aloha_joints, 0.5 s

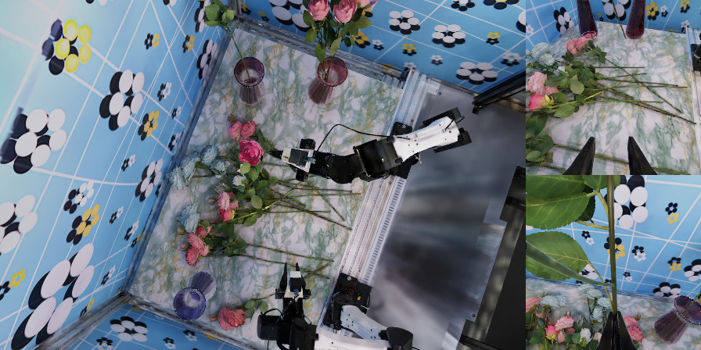R joints 41 93 106 -29 34 4, 414 -65 432, 97 11 -24, 14 -99 10, 1. L joints 15 71 59 -67 62 79, 245 216 220, 30 -83 -47, -94 -34 0, 29. Camera 405 40 1210, 2 -6 -100, -93 -36 0
[0.267, 1.240, 1.021, -1.177, 1.082, 1.381, 0.32, 0.724, 1.631, 1.847, -0.500, 0.585, 0.063, 0.01]

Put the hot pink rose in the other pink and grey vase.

[0.267, 1.240, 1.021, -1.177, 1.082, 1.381, 0.32, 0.587, 1.606, 1.858, -0.085, 0.612, -0.146, 0.00]
